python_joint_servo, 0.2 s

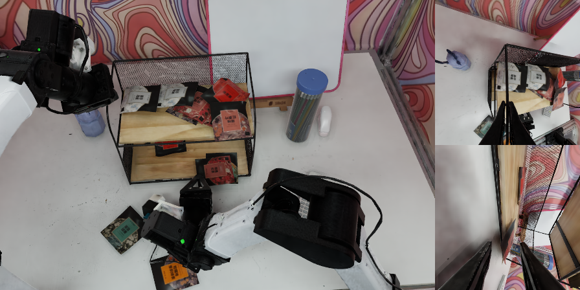R joints 69 121 59 7 65 -39, 288 18 32, 94 -11 -34, 34 -1 94, 45. L joints -13 91 91 -54 12 -21, 394 182 241, 51 -32 -80, 0 -93 37, 4. Camera -120 -1 790, 57 -3 -82, -6 -100 -1
right.servo_j([1.203, 2.119, 1.026, 0.122, 1.134, -0.680])
right.gripper.move(0.045)
left.servo_j([-0.222, 1.587, 1.586, -0.944, 0.205, -0.372])
left.gripper.move(0.004)

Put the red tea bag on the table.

right.servo_j([1.170, 2.127, 1.035, 0.182, 1.114, -0.739])
right.gripper.move(0.046)
left.servo_j([-0.221, 1.597, 1.592, -0.964, 0.206, -0.365])
left.gripper.move(0.000)
